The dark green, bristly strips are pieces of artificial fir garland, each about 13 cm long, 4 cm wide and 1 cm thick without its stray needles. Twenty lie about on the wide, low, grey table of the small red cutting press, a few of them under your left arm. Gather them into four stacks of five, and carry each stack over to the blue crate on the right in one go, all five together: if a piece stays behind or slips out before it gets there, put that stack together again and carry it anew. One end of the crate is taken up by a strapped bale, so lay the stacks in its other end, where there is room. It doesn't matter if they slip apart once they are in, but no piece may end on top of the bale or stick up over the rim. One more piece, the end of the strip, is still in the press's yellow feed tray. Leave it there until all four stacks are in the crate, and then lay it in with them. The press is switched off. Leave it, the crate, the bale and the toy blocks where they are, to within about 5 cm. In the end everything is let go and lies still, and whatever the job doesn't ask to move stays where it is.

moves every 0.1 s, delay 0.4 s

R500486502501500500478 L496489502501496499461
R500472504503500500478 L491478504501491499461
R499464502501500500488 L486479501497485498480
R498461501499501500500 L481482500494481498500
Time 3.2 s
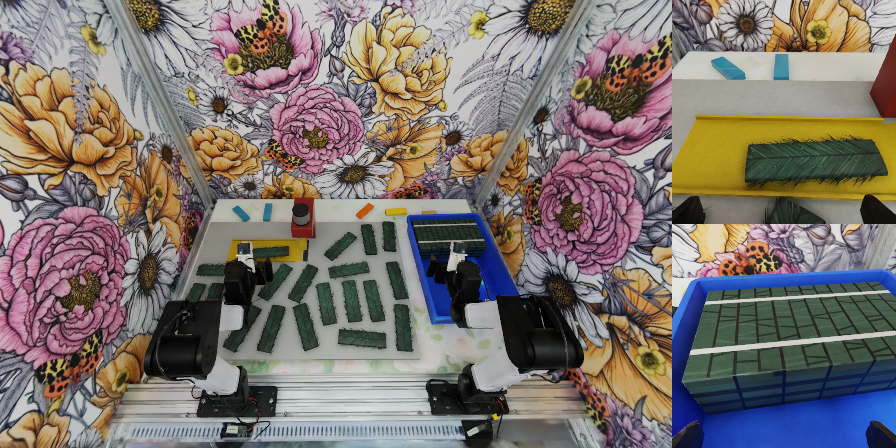C550 R596696385510533594599498490090 L435695384496534594600500505090

R494471494491501501500 L477492495488475496500
R490483488485501502500 L473501490483471495500
R481495483479500503500 L472506488481469494500
R475505479474499503500 L471509486479467493500
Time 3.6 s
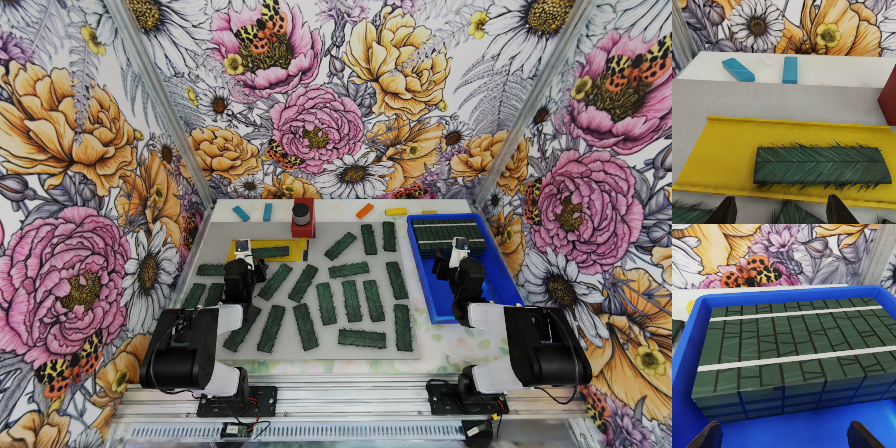C550 R596688385511531595599498489069 L434691384489536593599500511052

R469517476468498502500 L470514484478466492500
R466524474464498502500 L470518483477466491500
R463527471462498500500 L469518480478465490500
R462529469459498499500 L468513478480464489500
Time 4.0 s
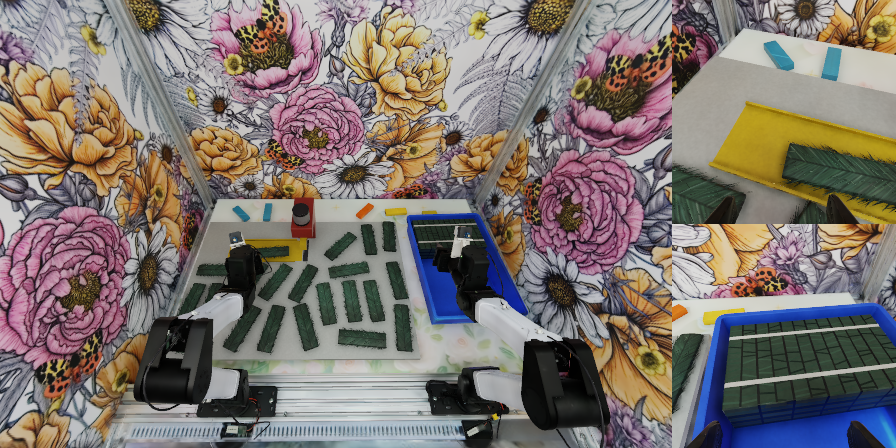C550 R591678384509538592600499491069 L428689384470548582594498535052

R456525467459495500500 L468508478482462487500
R453517466460494501500 L469506478483461485500
R453516470465494501500 L473508478483461481500
R455519474469494501500 L478511477483461478500
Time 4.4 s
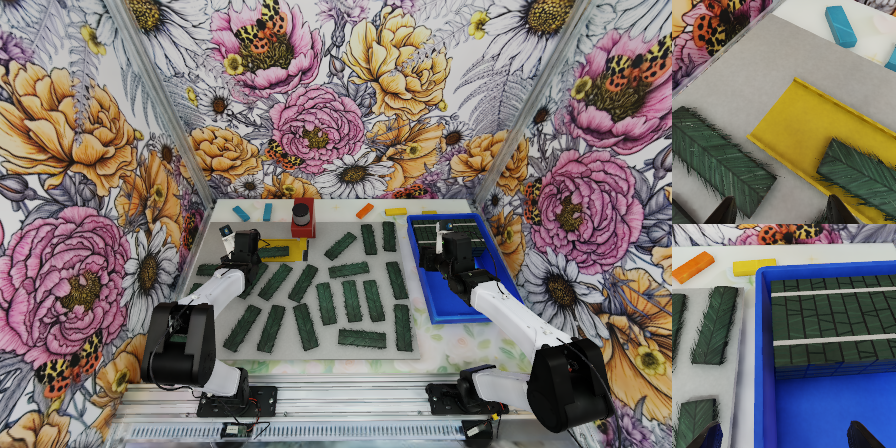C550 R577680380501563577600500499069 L421692383455566560579499561052

R467530477474496499500 L479512478485461476500
R477535480479497498500 L480512480487461476500
R491532485486499497500 L481511483490466479500
R499524491492500496500 L483509486492471482500
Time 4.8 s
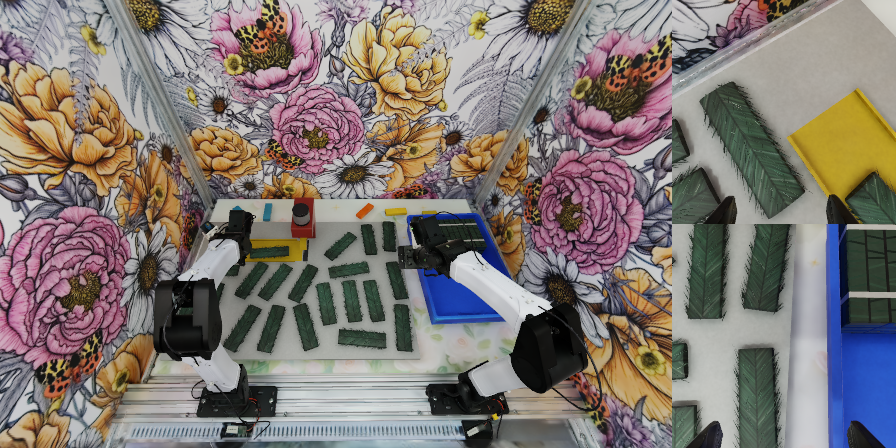C550 R561683376495585552600501508069 L412691383450580533552497586052

R502513495496500497500 L489512485493480488500
R502510495497500498500 L492514487493487493500
R502507496497500498500 L497512487493493496500
R502507496497500498500 L499508491494496497500
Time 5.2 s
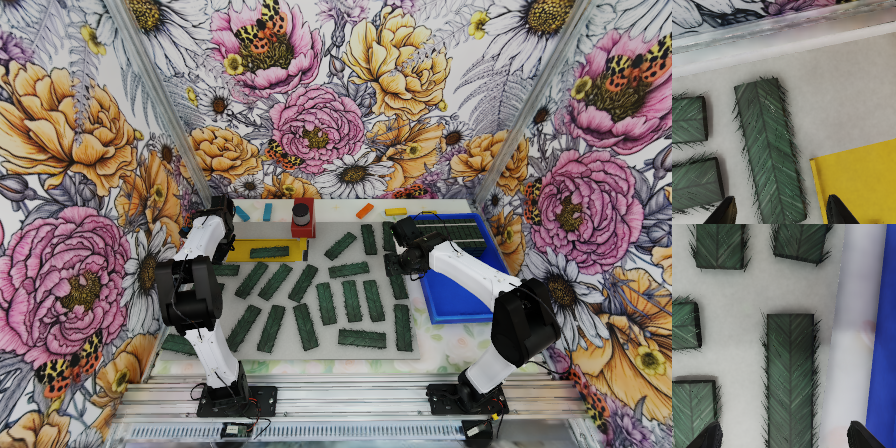C550 R553693372495593535599501511069 L403693382461591511517495598052

R502506496497500498500 L499504493495497498500
R502506496498500498500 L499501494496498499500
R502505496 L499501494496498500500
R501503496 L498502494496498500500
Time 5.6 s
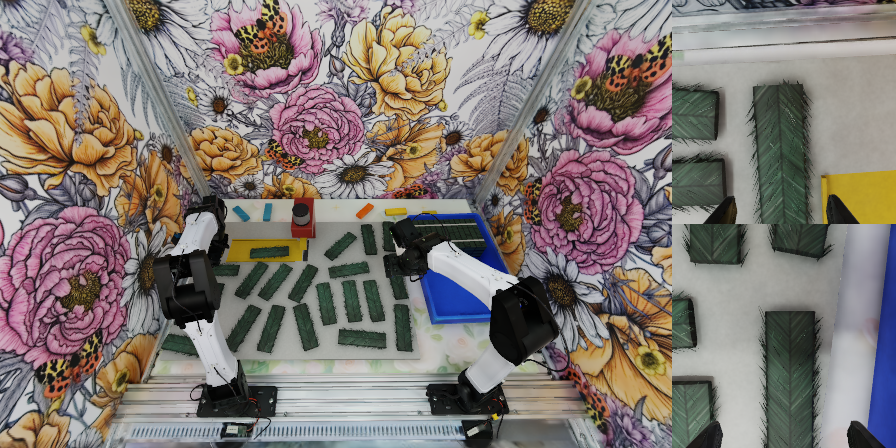C550 R554695372495594534599501511069 L400696381467594504504497600052

R501502497 L498502495497498500500
R501501497 L498501496
R501501498 L499500497
R501501498
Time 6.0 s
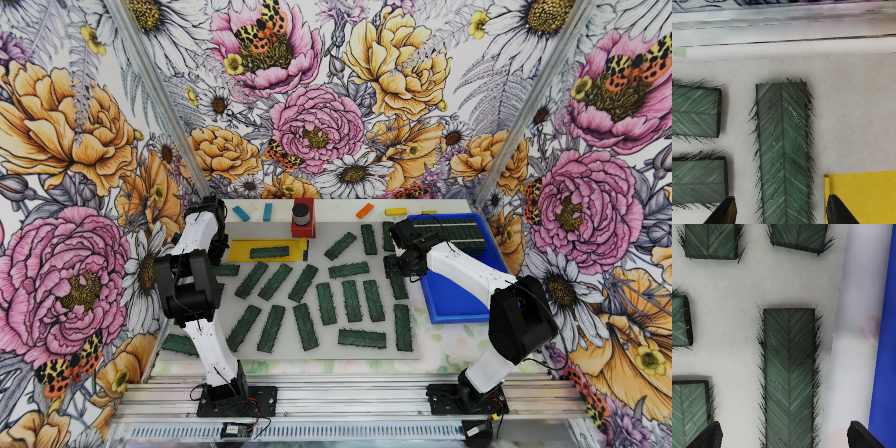C550 R554696372496594533599500511069 L401696380467594503504498600052

hold
hold
hold
hold
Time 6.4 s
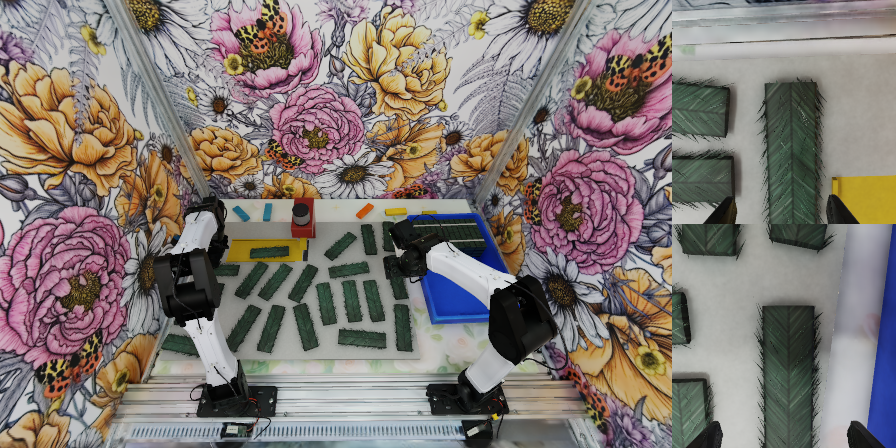C550 R554696371497594533599499511069 L400697379468595500502501600052

hold
L500499504500499500500
L500498508500498500500
L501499507
L502502502
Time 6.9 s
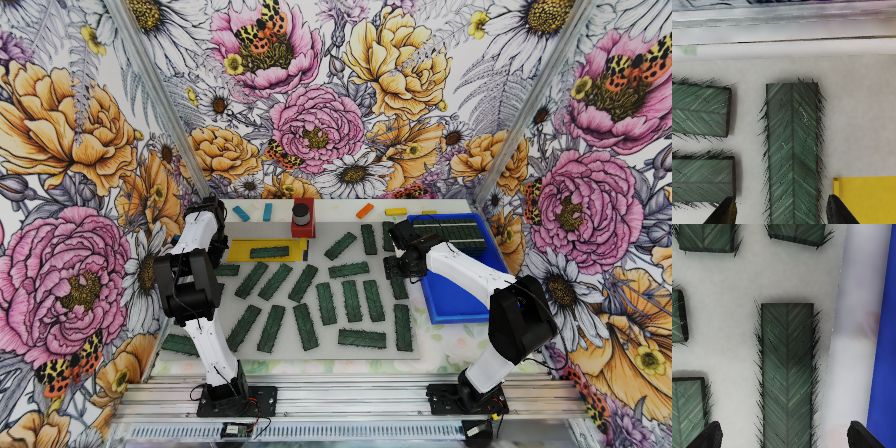C550 R554696371497594533599499511069 L400697379468595500502501600052

L502502497
L502502498
L502502499
L502502499
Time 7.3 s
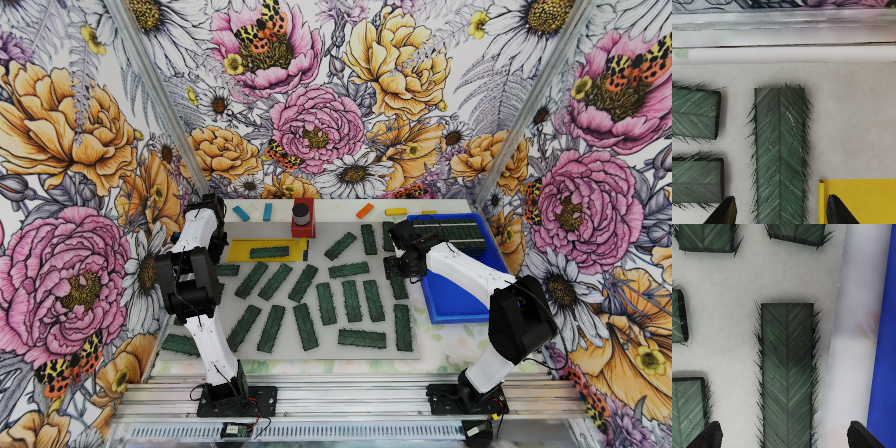C550 R554696371497594533599499511069 L400696382467594500500500600052

hold
hold
hold
R501500505501500501500 L500510505502501501500
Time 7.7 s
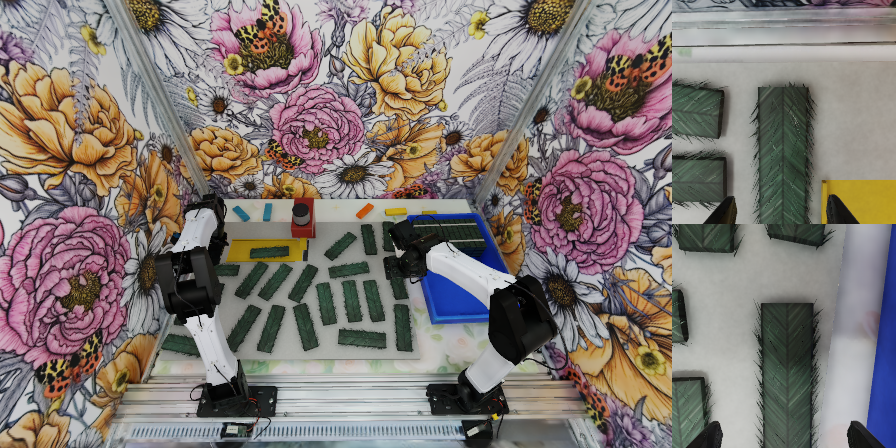C550 R554696371497594533599499511069 L400696381467595499499501600052

R502501509503501502500 L500520510505501501500
R501507510503501502500 L501529508504501501500
R499513510504500502500 L501534505
R500521509503500502500 L501530504
R500526508502500502500 L501526503501501500500
R500525508 L501520503
R500521508 L501517502
R499515509503500502500 L501517498499501500500
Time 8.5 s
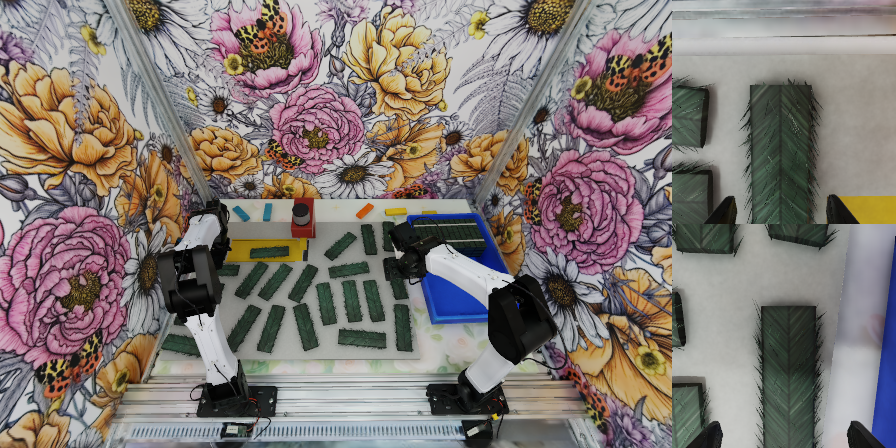C550 R554699371497594534599500511069 L400704381467594500500500600052

R499512509502500502500 L501518495498500499500
R499512506501500501500 L501515496
R500515502499500500500 L501511496
R501511501 L501507497
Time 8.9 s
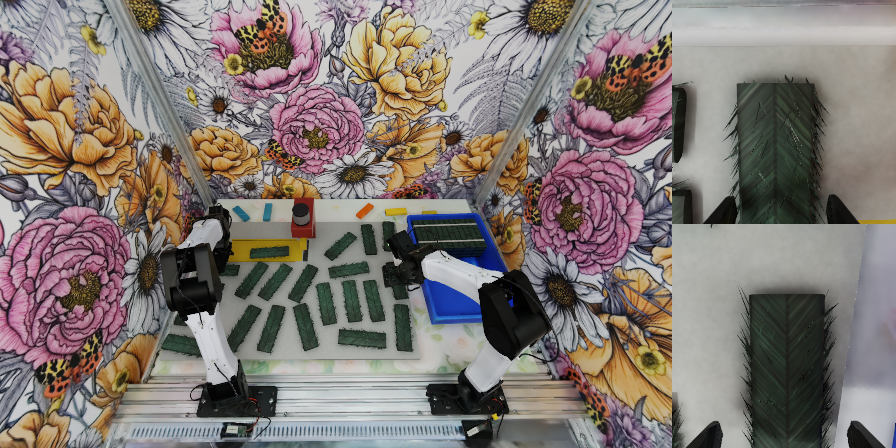C550 R554708370497594533599499511069 L400709382467594501500499600052

R501509501 L501507497
R502509500 L501507497
R503509499 L502507497
R503509499 L502507497
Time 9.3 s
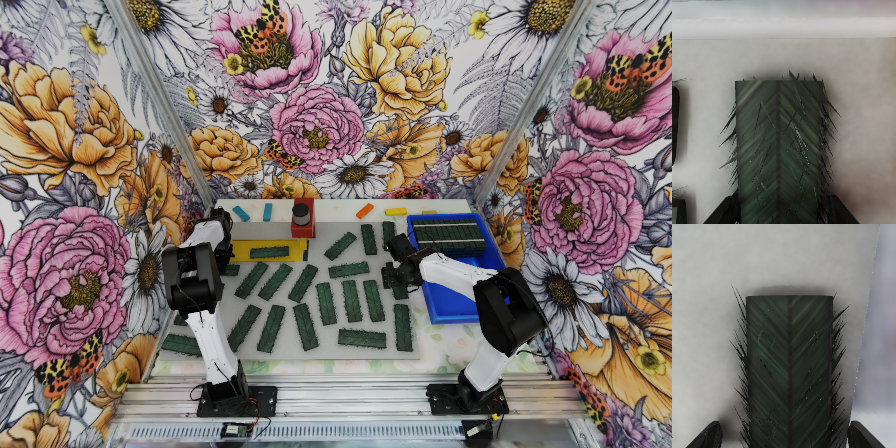C550 R554711371497594534599500511069 L400712381467594500500500600052

R504509499 L502507497
R503508498 L502507497
R503508497497500499500 L503507497
R503508496497500499500 L503507497
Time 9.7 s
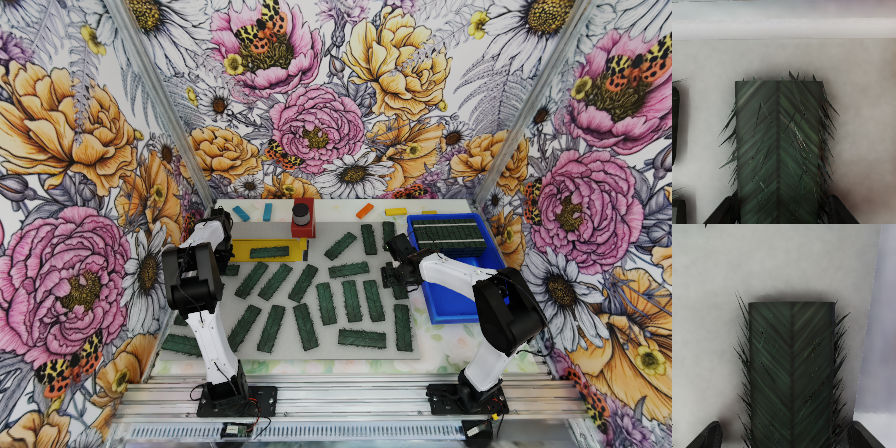C550 R554711372496594535599500511069 L400712381467594500500500600052

R503508496497500499500 L503507497
R503506496497500499460 L503505497499501498475
R503504496497500499460 L503503497499501498475
R503503495496500499476 L504503497499501498486
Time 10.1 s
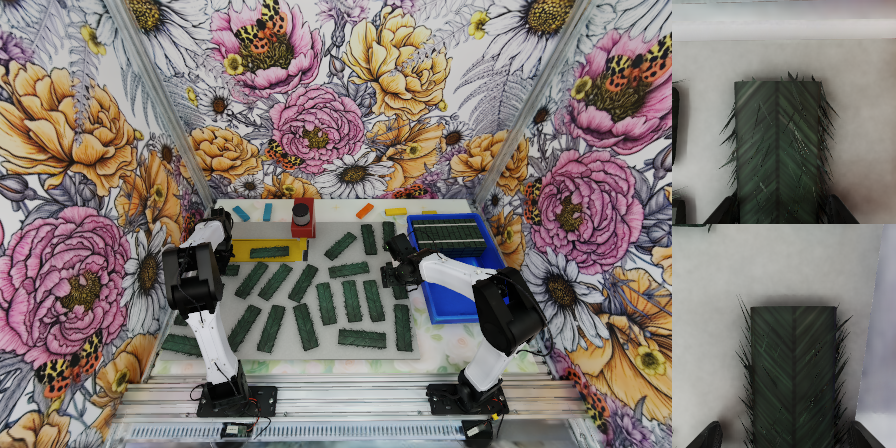C550 R553711372496594535599500511069 L400712382466594500500500600052

R503503494496500499490 L504502497499501498490
R502483497498501500490 L503482501501501498490
R502463500500501501490 L501461504504501499490
R497449495501503501490 L499445499505503499490
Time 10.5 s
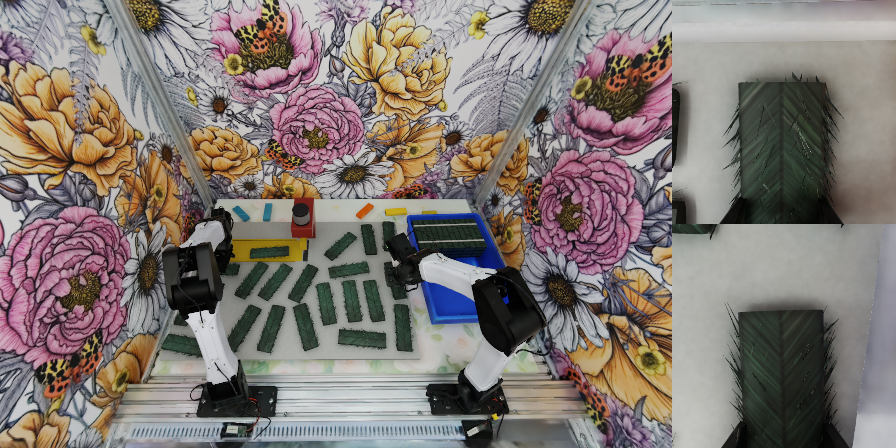C550 R553711373496593536599500511038 L400712381466594500500500600038

R491437493504505502490 L496433495507504500490
R476446483506505503490 L495445479508507500490
R463461472506504503490 L493461469509509500490
R457486462503503501490 L494481447504511499490
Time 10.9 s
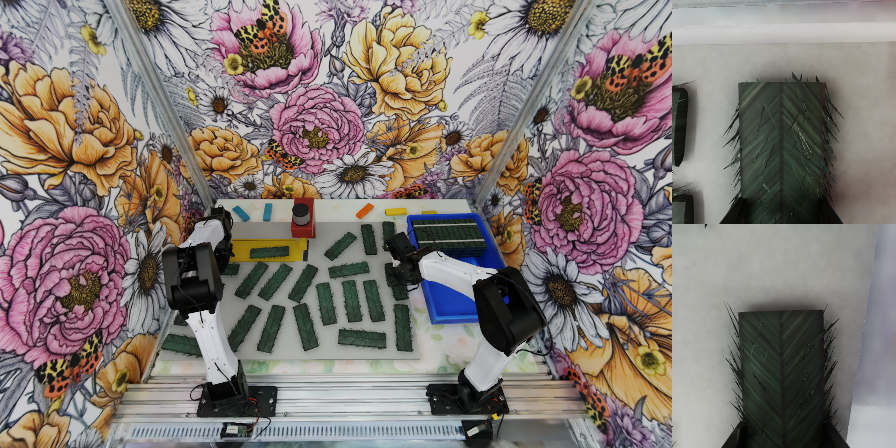C550 R554709372497594533599499511038 L400709382466594499500501600038

R458499461501502500490 L494493437501512499490
R469505471501502500490 L493495434502513500490
R478509482500502499490 L492493435504513500490
R487511496502502501490 L491492443505512501490
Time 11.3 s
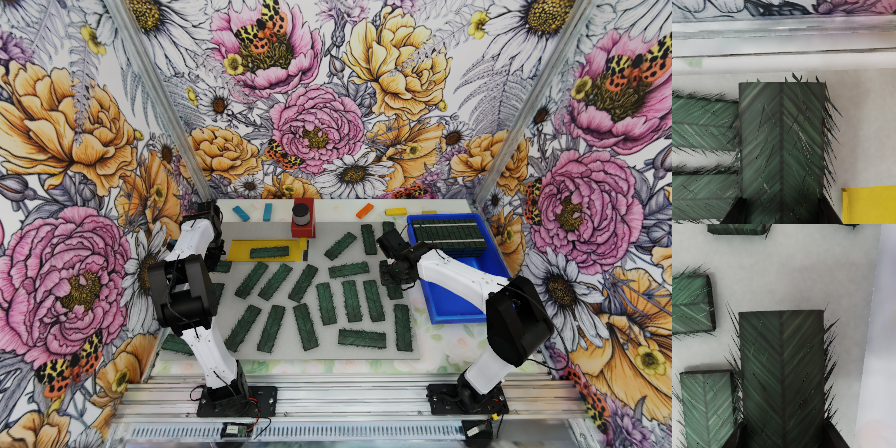C550 R545699365497594534600500510038 L398697373465594505503496600038

R490509505505502503490 L491493451505511502490
R493504507506501503490 L496500462502508501490
R493500508505501503490 L501506468498505499490
R493496507504500503525 L502503484499504499490
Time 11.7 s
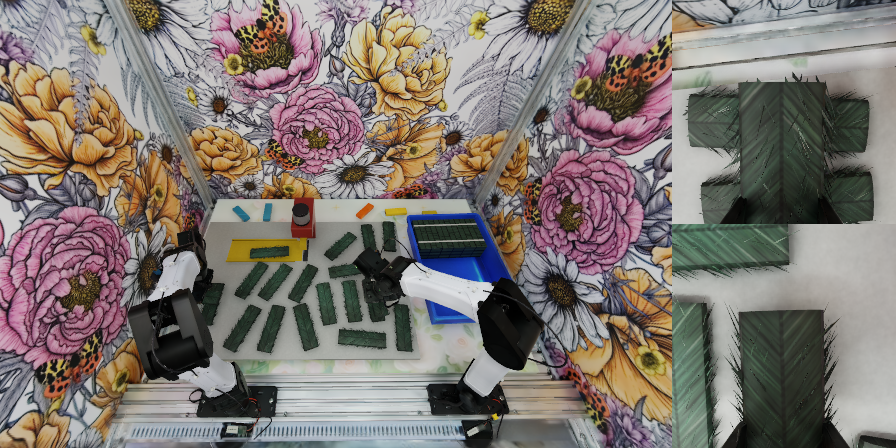C550 R535703354498595531599498512038 L396699347468595503510500600038

R495496505503500502525 L502499495501504499490
R494500505504500502518 L501495501503503500490
R493502506505500503500 L501494502504503500490
R496506501503500502500 L501494502504502500490
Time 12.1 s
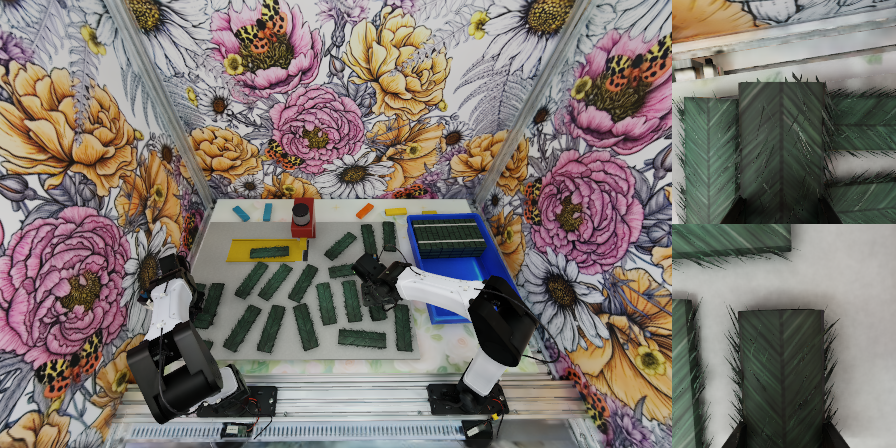C550 R534707354498595532599498511041 L394701332468595502512502599038

R499507497501499501500 L501494502504502500490
R500504497 L500494503503502501490
R501504496 L500497502
R502504495
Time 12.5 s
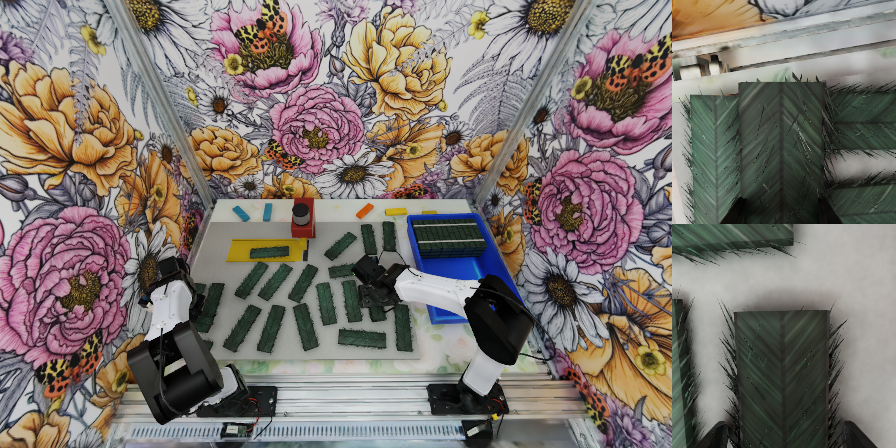C550 R534710355498595532599498511062 L395701331469595501514504599038

R502504495
R502504495
R502504495
R502504495
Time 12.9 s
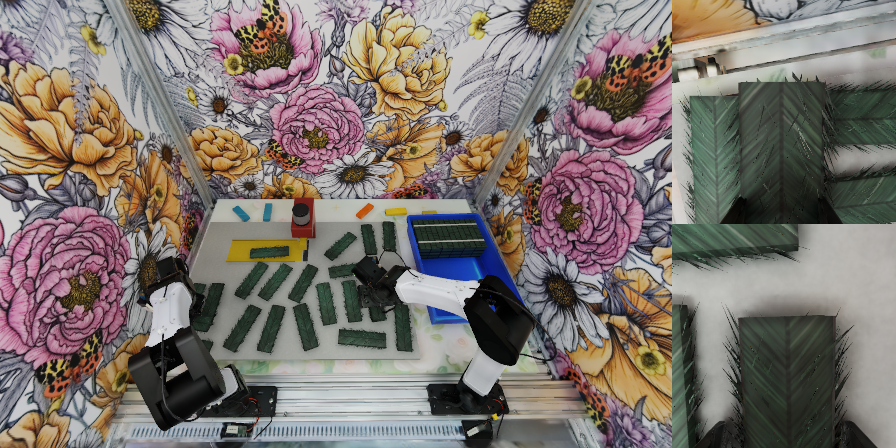C550 R533711355496594534599500511062 L395700331468595504515501599038

R502504495
R502502495498499499465 L499496496502502501490
R502499495498499499465 L499492491505505501490
R502499495498499499480 L496496479505505502490
R502499494498499499489 L494501471504505502490
R500480497499499500489 L494507474501503502490
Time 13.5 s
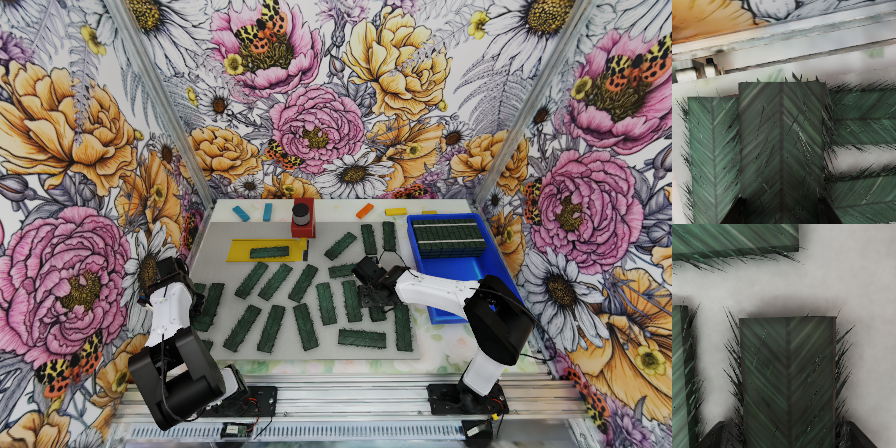C550 R533711355496594534599500511054 L395700332468595504516501599038

R497460500501500502489 L495508482501502501490
R489451501501501501490 L496513494500502500490
R478444503503502502490 L496519500
R459459505503502502490 L499520502499501499490
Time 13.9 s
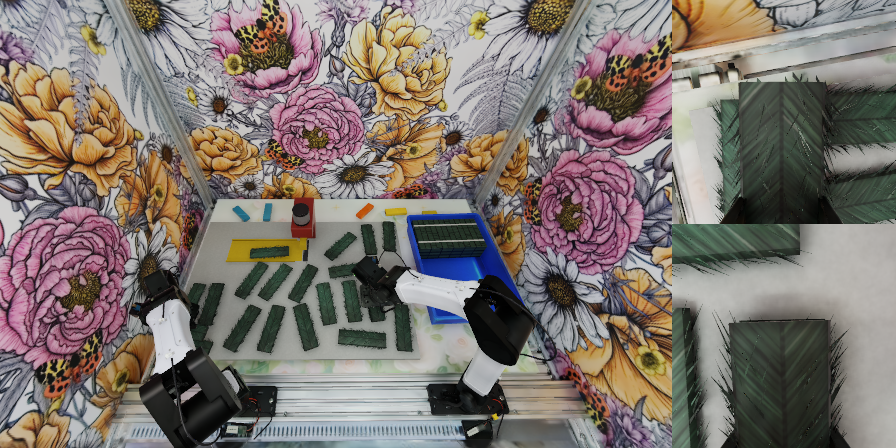C550 R533711355496594535599500511039 L393699323466594509517496599038

R448481504 L500519501498501498490
R453499503501501499490 L499511502499500498531
R464502502502501500490 L499505502499500499531
R480499504504501502490 L497507504501500500520
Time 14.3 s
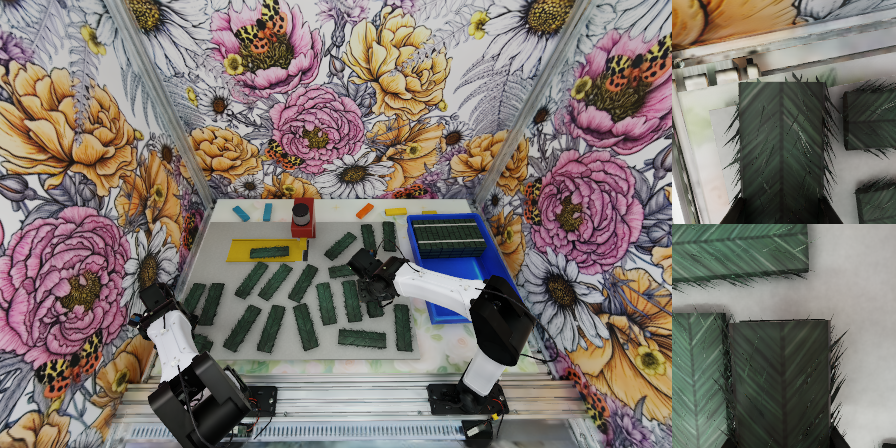C550 R529701356496594534599500510039 L393704319467594509517497598038

R486498509506501505490 L496512505
R493501507505501504490 L498516502499500500500
R498506504503501502490 L500518498497499499500
R499502502503501500530 L500511498
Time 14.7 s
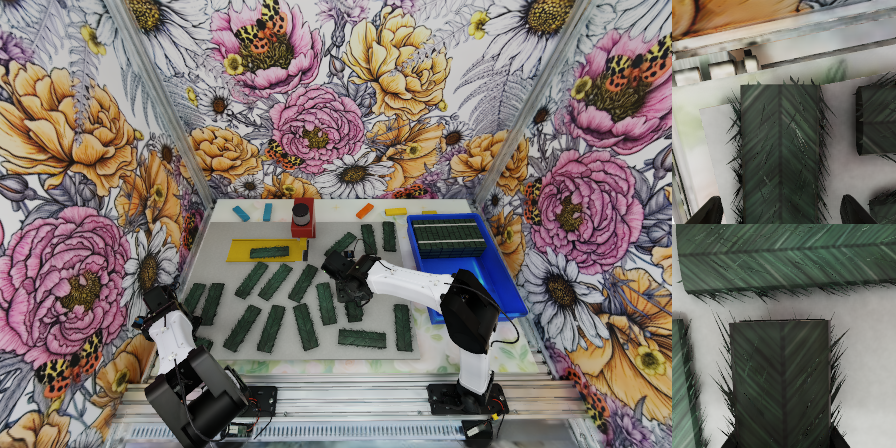C550 R515704355498595532599498512038 L393707319468594508518498598067

R498497504503501501530 L499506499
R496497502504501502521 L499504499
R495502500504501503500 L499504499
R500506496502500502500 L500504499
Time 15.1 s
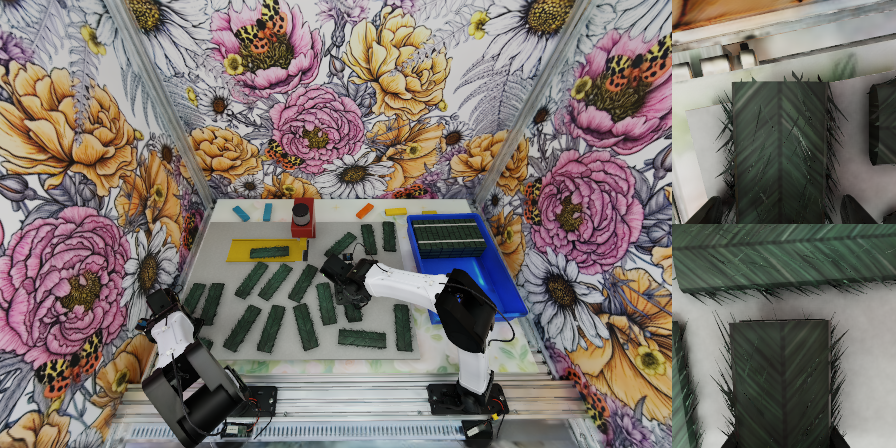C550 R515708355498595532599499511042 L393711319468595507518499598067

R503506494501499501500 L500504499
R504505494 L500504498
R503504495 L501504498
R503504495 L502504498
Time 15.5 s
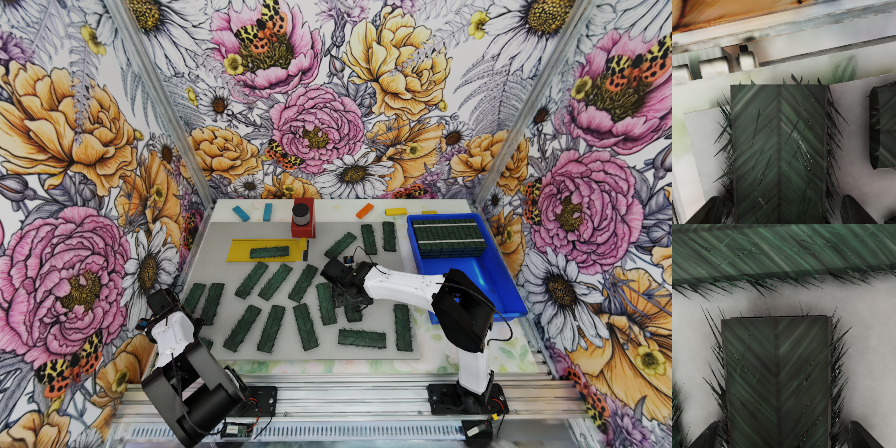C550 R515710355498594533599499510067 L393711319468594507517499598067

R503504494497499499500 L503504498
R504504494497499498500 L503504498
R504504494497499498500 L503504498
R503504494497499499500 L503504499
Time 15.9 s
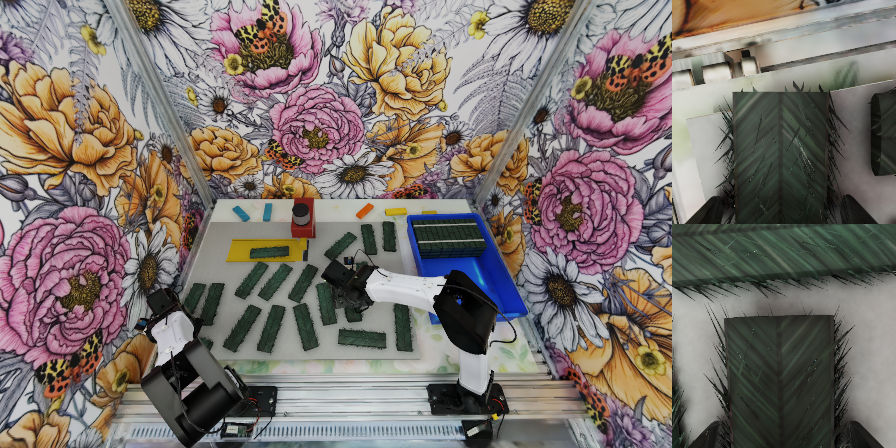C550 R515711355496593535599500511067 L392712319467594506517500599067

R503504495497499499500 L504504499
R503502495497499499460 L504502499499500498460
R503500494497499499460 L504499498499500497460
R503500494497499499477 L504499499500500497477
R503499494497499498490 L504499499500500497489
R500478496499499500490 L504485500500501498489
R497456498500498502490 L503470501501502498489
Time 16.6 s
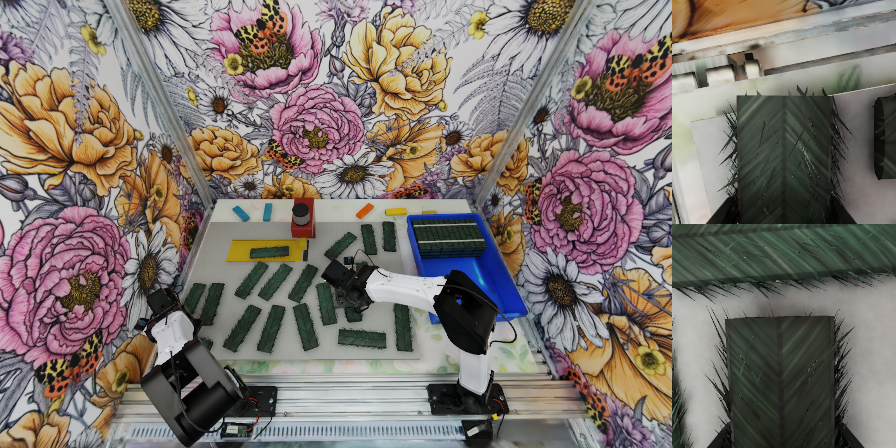C550 R515710355496593535599500511044 L392712319466594505517500599044

R499442504501497503490 L507456505502509498490
R498431512502497505490 L509446511504516500490
R501444524503496506490 L519461512502527500490
R505463534502497504490 L529479511500535499490
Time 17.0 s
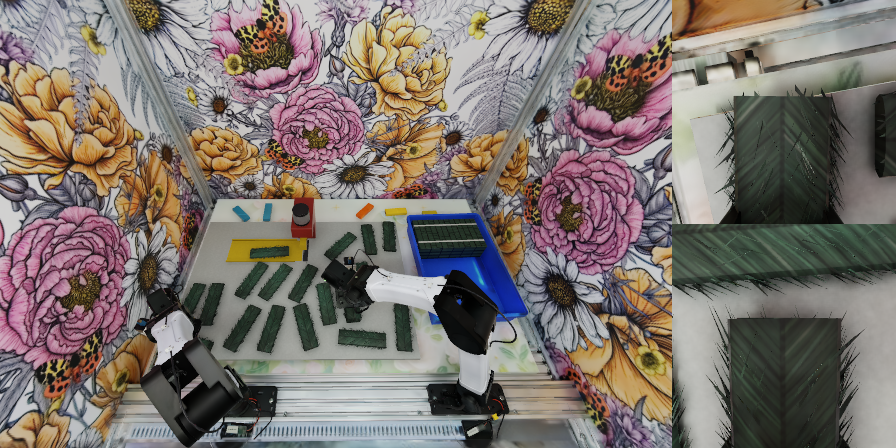C550 R515710354497594534599499511038 L393711318468594505517501599038

R513481546500497501490 L539494510498544498490
R514490555500496500490 L543498510498549498490
R516492566501496500490 L544499511499552499490
R518489570502496501490 L543496513500553500490
